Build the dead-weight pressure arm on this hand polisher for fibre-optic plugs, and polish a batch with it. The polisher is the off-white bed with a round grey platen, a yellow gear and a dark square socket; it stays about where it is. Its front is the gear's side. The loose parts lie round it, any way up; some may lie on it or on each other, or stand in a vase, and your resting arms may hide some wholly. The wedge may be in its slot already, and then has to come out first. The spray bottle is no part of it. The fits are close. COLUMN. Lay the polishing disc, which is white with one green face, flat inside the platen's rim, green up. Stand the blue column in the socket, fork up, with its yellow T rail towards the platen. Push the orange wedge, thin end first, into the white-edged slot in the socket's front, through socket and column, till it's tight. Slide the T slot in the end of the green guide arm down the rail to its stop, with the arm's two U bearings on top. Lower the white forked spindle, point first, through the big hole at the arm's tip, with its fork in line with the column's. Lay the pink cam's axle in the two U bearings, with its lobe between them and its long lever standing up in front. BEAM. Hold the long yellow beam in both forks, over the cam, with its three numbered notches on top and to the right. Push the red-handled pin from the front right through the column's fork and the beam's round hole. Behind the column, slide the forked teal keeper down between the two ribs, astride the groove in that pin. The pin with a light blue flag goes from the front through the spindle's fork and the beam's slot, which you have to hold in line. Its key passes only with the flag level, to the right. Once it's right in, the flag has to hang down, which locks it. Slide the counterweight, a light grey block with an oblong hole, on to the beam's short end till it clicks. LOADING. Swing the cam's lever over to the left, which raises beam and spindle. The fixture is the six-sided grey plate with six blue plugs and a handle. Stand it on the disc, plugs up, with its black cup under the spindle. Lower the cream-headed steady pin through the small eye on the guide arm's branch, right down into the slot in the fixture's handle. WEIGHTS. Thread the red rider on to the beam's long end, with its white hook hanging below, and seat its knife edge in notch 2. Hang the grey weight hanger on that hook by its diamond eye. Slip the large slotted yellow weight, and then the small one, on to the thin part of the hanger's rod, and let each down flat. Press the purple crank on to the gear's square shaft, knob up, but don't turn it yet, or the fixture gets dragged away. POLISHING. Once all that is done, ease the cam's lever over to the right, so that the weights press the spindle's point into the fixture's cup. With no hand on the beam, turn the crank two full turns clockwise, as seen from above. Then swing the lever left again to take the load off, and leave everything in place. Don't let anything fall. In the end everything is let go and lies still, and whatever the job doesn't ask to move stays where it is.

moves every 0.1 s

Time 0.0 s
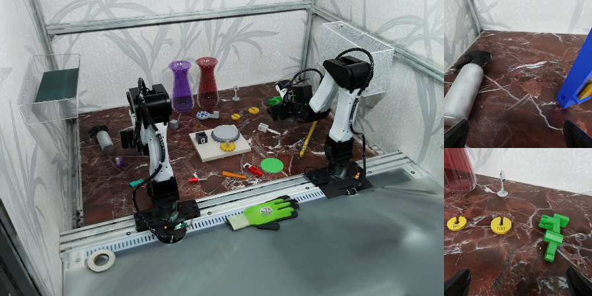C537 R554693588457537582586489550095 L413694538450538578585505552095

R499488501 L500488501
R499476502 L500476502
R496468502497500499500 L504467506497502499500
R492462505494500499500 L507461512495504498500
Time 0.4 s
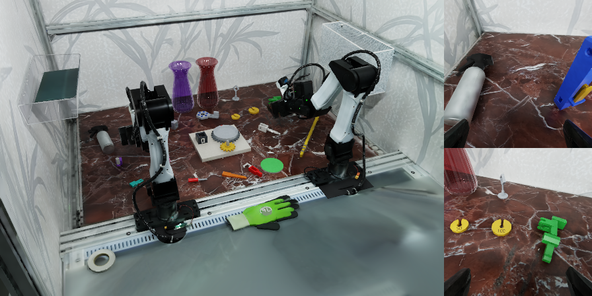C537 R554687588457538582586489550095 L414688539451539578586506551095

R491472501488500497500 L513471511490507496500
R492485495483500495500 L518485506484508493500
R495494486479500493500 L523494498479509492500
R498494482478501493500 L526493494478510492500
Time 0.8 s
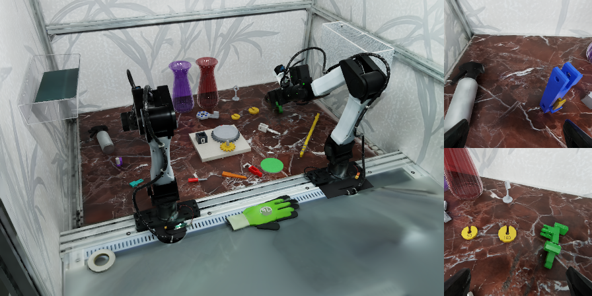C537 R550679588458550576585492553095 L418681542459550576589506544095

R501490477478501492500 L528489488478510492500
R503486473478501492500 L529487483478510492500
R507484468478502492500 L531485476478511492500
R511483463478502491500 L533484470478511492500
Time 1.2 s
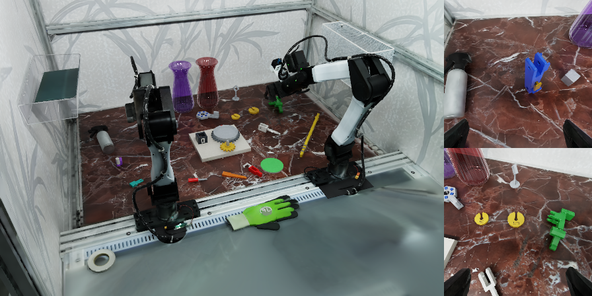C537 R549674582461566564584496554095 L426675540470566569594507535095

R515483458479502491500 L533482463478510492500
R518482456480502490500 L532481459479510492500
R516487462484502492500 L525486464483508494500
R517486462485502492500 L523486461484507495500
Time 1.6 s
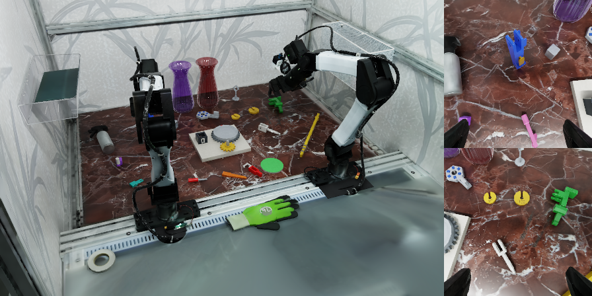C537 R552668572467579552584499554095 L434669531480579558596505526095

R519485462485503492500 L523485460484507495500
R519481462487502493500 L523481461486507495500
R519479466489502494500 L520480463489507495500
R518484469491502494500 L517484466490506496500
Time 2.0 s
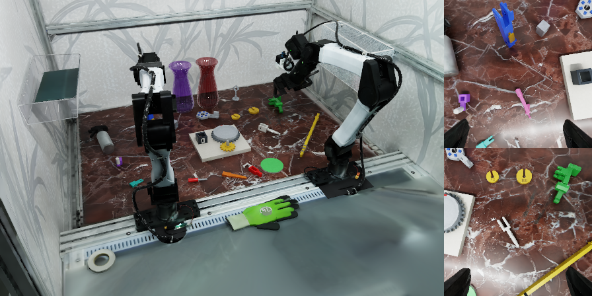C537 R557664563473586543584500554095 L440665522487587548598503520095

R515487473492502495500 L514487470491505497500
R513489477494502496500 L512488476493504498500
R511488481496502497500 L510488480495504498500
R509487485497502498500 L509488482497503498500
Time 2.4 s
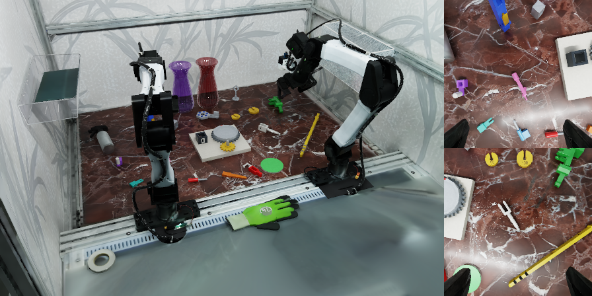C537 R560662557477590536585500553095 L442663516491591541598502517095

R508487487 L508488485498503499500
R507487489499501499500 L507488486499503499500
R507488489499501499500 L507487488499503499500
R506487490499501499500 L506487488499503499500
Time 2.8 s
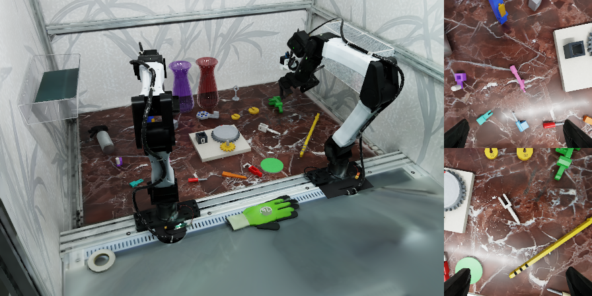C537 R561661555479592534585500553095 L444662513492592539599501516095

R505488492 L505488491
R504489494 L504490493
R503490496 L503491495
R502491497 L503491496
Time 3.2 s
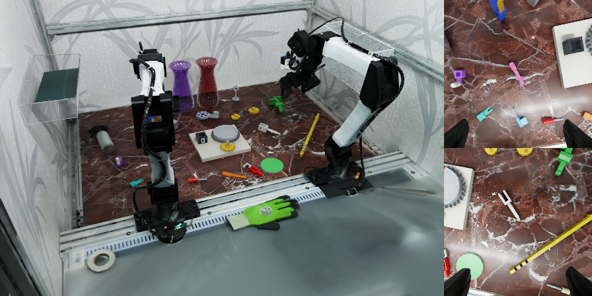C537 R562660553480592532585500553095 L444661512493593537599501516095

R502490498 L503490497
R501492498 L503490497
R501495499 L502492498
L501495498
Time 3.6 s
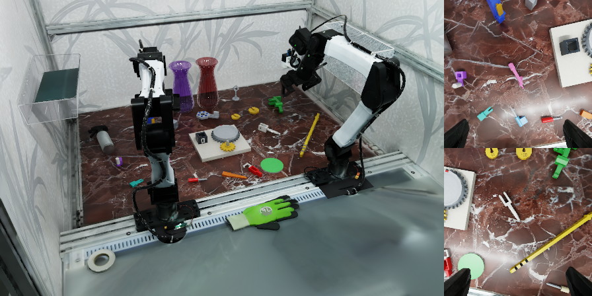C537 R562658553479592534585500552095 L445659511494592539599501514095

hold
hold
hold
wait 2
R491508495496503501500 L501501503504501499500
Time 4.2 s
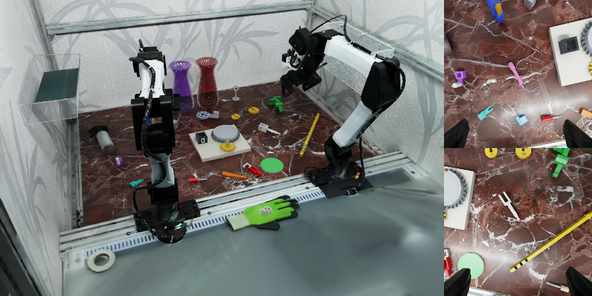C537 R562658553479592534585500552095 L445659511494592539599501513095

R483516490492507503500 L503503504507503497500
R476525483488511503500 L506504507512506496500
R475533480485515503500 L507506508514508495500
R479533482486515502500 L507505510513508495500
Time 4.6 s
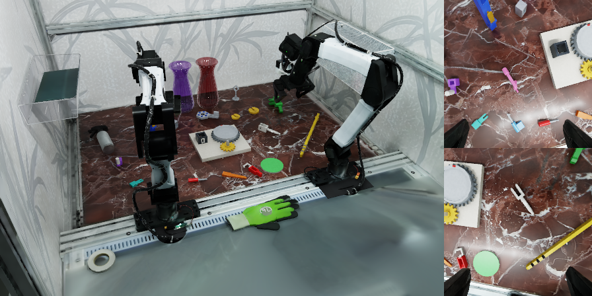C537 R555663547479594526589507546095 L447660511500588548600496508095

R480532480486517502500 L507503512514509496500
R480532478487518502500 L508502513516510496500
R481531478488516501500 L507503512515509497500
R483533475487518500500 L508501511516509498500
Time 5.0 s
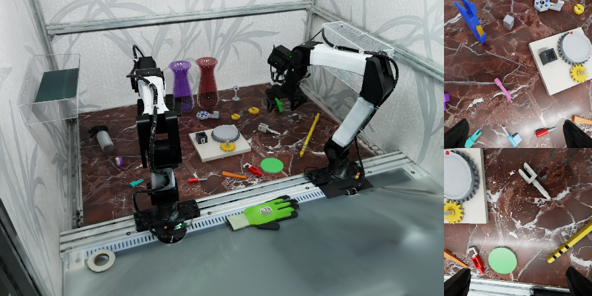C537 R549671540482597518594511532095 L449661513507581558600491499095

R484533473487519499500 L508499512517510498500
R486531473488518498500 L507500511515509499500
R488532471488518497500 L506498511516509499500
R490534468489519496500 L507498510517510500500
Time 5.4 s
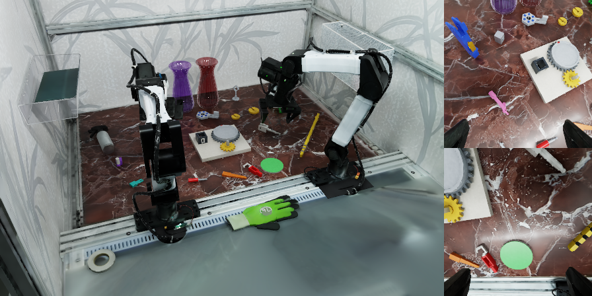C537 R544679532486598511598512517095 L451661514514572568599490490095

R493533469489518495500 L506498509516509500500
R496533467490520494500 L507497508516510501500
R499532468491520493500 L507496508516510501500
R501532468492519493500 L507498507516510501500
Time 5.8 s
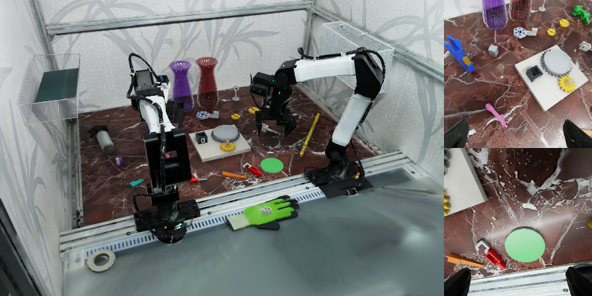C537 R541687522492600505600507502095 L453661515519562576598493481095

R503524479494515494500 L505498506512507501500
R505524485495513495500 L505497506511507501500
R506524488496510495500 L504497505510506502500
R508526487496508494500 L503500504509505501500
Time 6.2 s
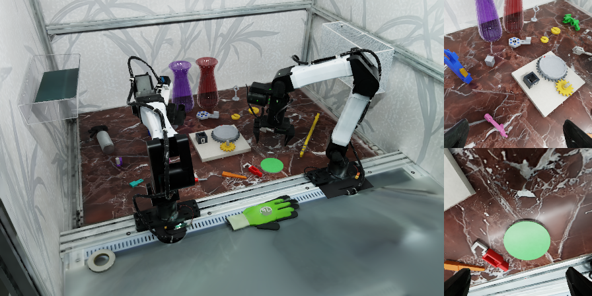C537 R541692517496600503599505490095 L455660515523555580597496475095

R507524487496506495500 L503501503508504501500
R507521489497505496500 L502501503507504501500
R507519491497504496500 L501501503506503501500
R507518492497504495500 L501501503505503501500
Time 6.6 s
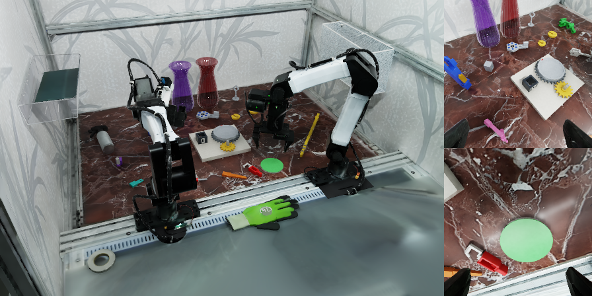C537 R541696515497600502599504486095 L455660515525551582596498472095

R508518492497503495500 L501502503505503501500
R509518491497503495500 L501502503505503501500
R510516491497502495500 L500503502504502500500
R510514493498502495500 L500502502503502500500
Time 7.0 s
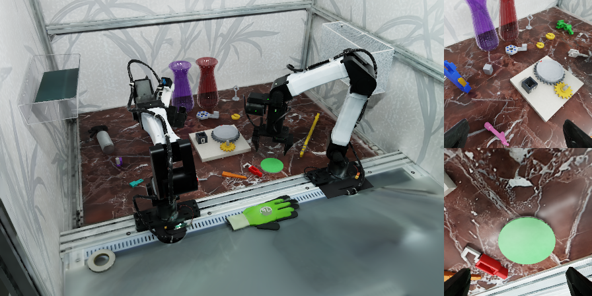C537 R541698514497600502599503483095 L456659515526549583595499470095

R509511495498501495500 L500502503
R510511496498501495500 L500503503
R511510496498500495500 L500503502
R511510496498500495500 L500502501
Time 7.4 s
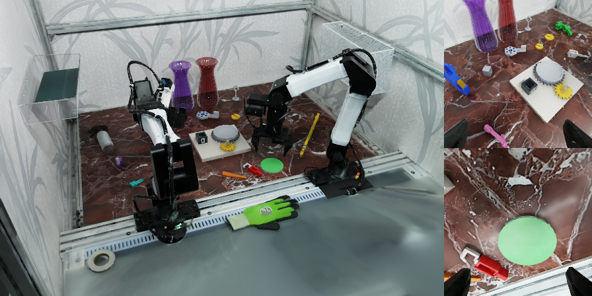C537 R541699513498600502598502482095 L456660516528548583595500469095

R509508497498500496500
R506505497498500497500
R503502498
R502501499
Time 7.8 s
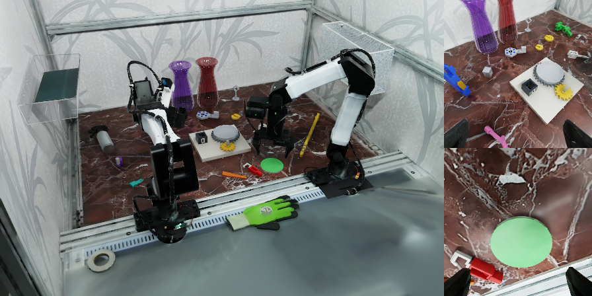C537 R542701512500600500598500482095 L456660516528547584595500468095

R502500500
R502500500
R502500500
hold
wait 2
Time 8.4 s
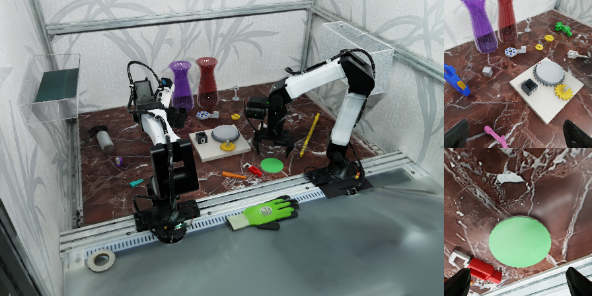C537 R543701512501600500598499482095 L456660516528547584595500468095

hold
hold
R500507500
R500512501
R500516501
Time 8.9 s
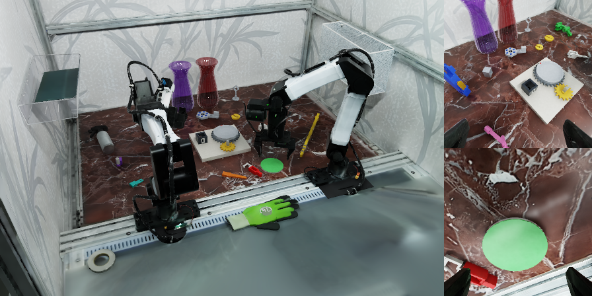C537 R544703512503600499598496482095 L456660516528547584595500468095

R496510502
R493508502501500504500
R492507502501500504500
R494509502501500503500
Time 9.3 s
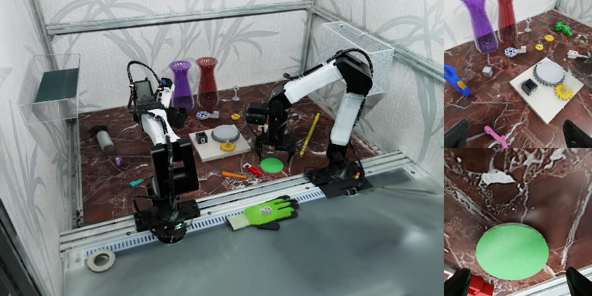C537 R545706512503600499598497482095 L456660516528547584595500468095

R494509502501500503500
R494509502501500503500
R494507503501500503500
R494505503501500503500
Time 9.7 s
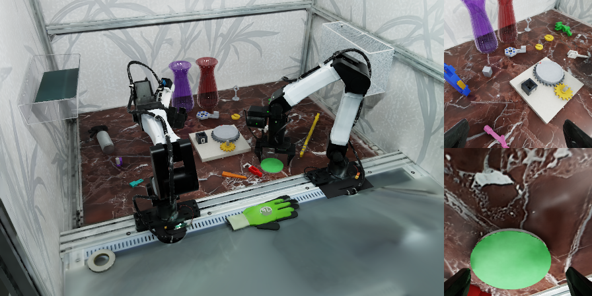C537 R545709512503600499598497482095 L456660516528547584595500468095

R493502503501500503500
R494500502501500503500
R495500502
R495500502
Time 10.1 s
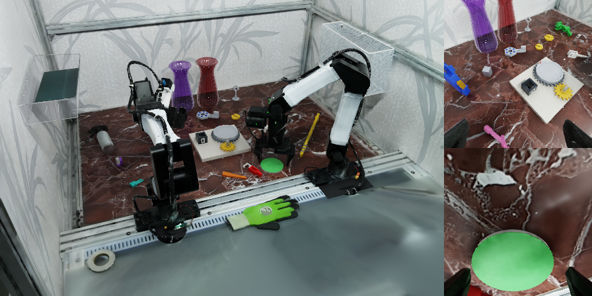C537 R544709512503600499598497482095 L456660516528547584595500468095

R495500502
R496500502
R498500502
hold
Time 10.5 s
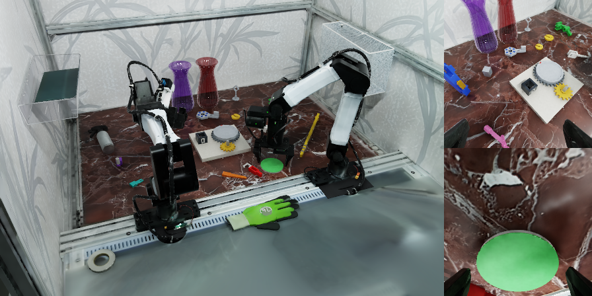C537 R543709512501600500598499482095 L456660516528547584595500468095

hold
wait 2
R500502500
R500504500
R500506501
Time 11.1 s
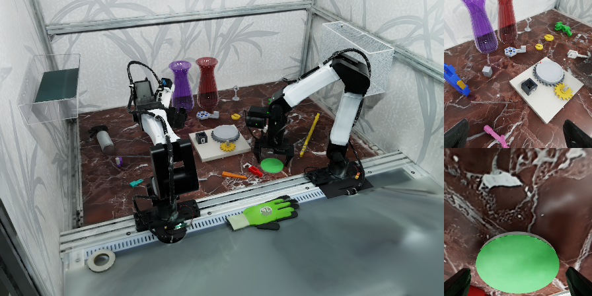C537 R543710512501600500598499482095 L456660516528547584595500468095

R499507501500499500500
R499505501
R499503501
R499502500
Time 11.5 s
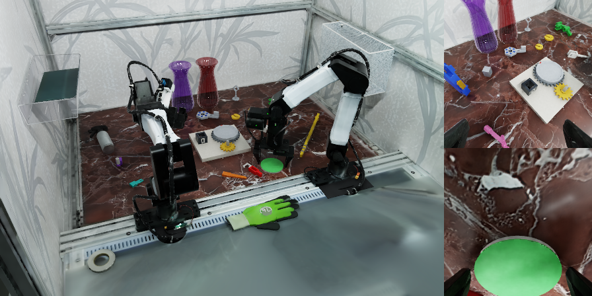C537 R543711512500600500598500482095 L456660516528547584595500468095

hold
R500501501500500500460
R501500501500500500460
R501500501500500500460
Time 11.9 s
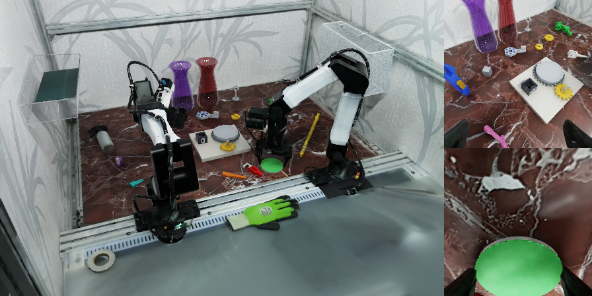C537 R543711513500600500598500482083 L456660516528547584595500469095

R501500500500500500460
R500500500500500500460
hold
R500495500
R500490501
R495471505501500500490
R490451510502501499490
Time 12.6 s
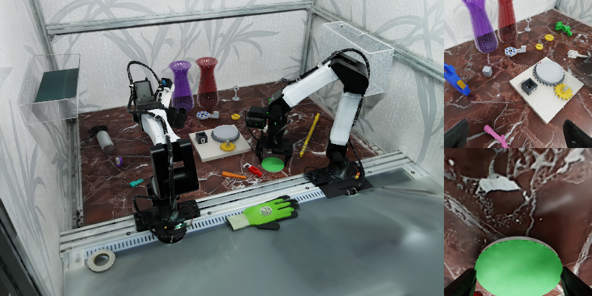C537 R543709513501600500598498482083 L456660516528547584595500469095

R476442521505502500490
R470444530506503498490
R474462531505505495490
R477477529503506492490
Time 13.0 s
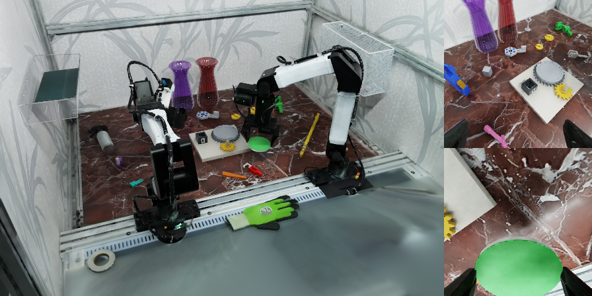C537 R530693522498600504597503478083 L456660516528547584595500469095

R481484525502507493490
R477487526502509495490
R474488528501511498490
R472491528501512498490
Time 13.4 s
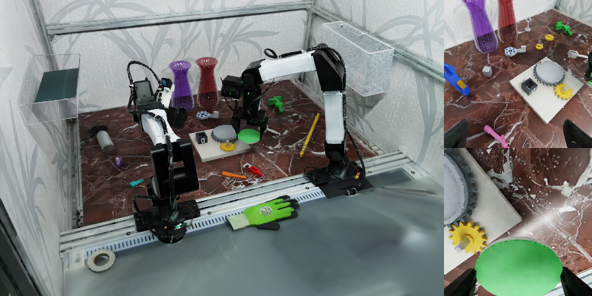C537 R522690529502600505596500472083 L456660516528547584595500469095

R472495529500514499490
R472498529499515499490
R474501529499515500490
R475504530498515500490
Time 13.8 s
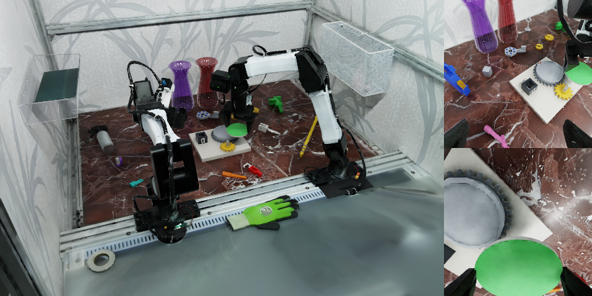C537 R512691540502600504591500460083 L456660516528547584595500469095

R476506528497515501490
R477507526497515501490
R484505517497512501490
R488506512497510500490
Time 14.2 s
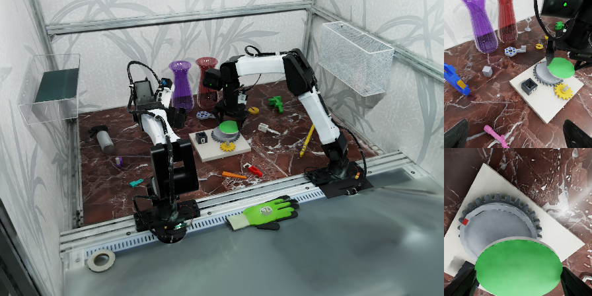C537 R504694550501600503585501447083 L456660516528547584595500469095

R492507508498508500490
R492509508498507500490
R493509507498506500490
R491507507499506501490
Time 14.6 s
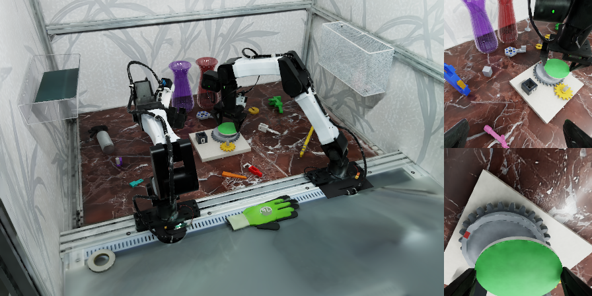C537 R503698553503600501582499443083 L456660516528547584595500469095

R491505506499505502490
R491504506499505502490
R490504507499505503490
R490504507500505503490
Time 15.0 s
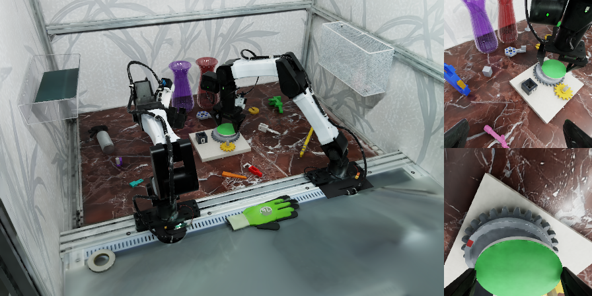C537 R502700554502600500581498441083 L456660516528547584595500469095

R491503505500504502490
R492501504500503502490
R493500503500503502490
R494499502500503502490
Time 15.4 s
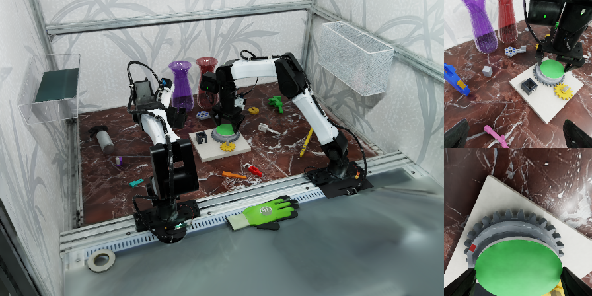C537 R501701555502600501580499440083 L456660516528547584595500469095

R494499501500503502490
R495499501
R495499501
R495499501
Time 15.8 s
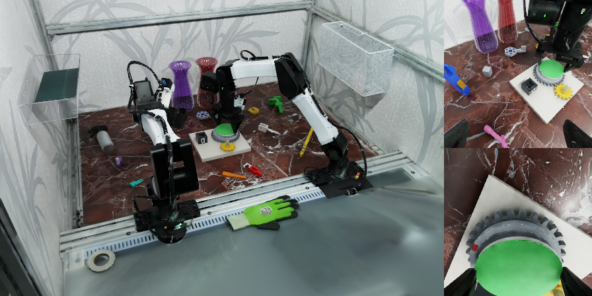C537 R501701555501600501579499439083 L456660516528547584595500469095

R496499501
hold
hold
hold
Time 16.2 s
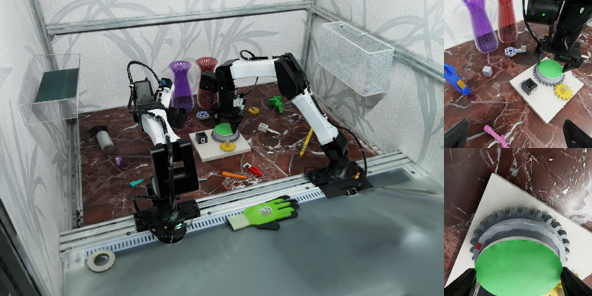C537 R500700556500600501578500438083 L456660516528547584595500469095

hold
R501501500
R502502501501500499490
R502503501
R502504501
R502505501
R503507500
R503507500
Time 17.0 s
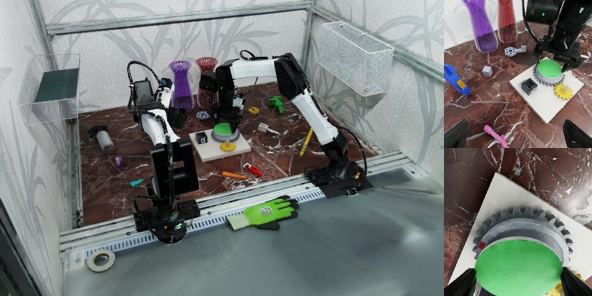C537 R499701556499600501578501438083 L456660516528547584595500469095

R504506500
R504506499
R505506499
R505506499
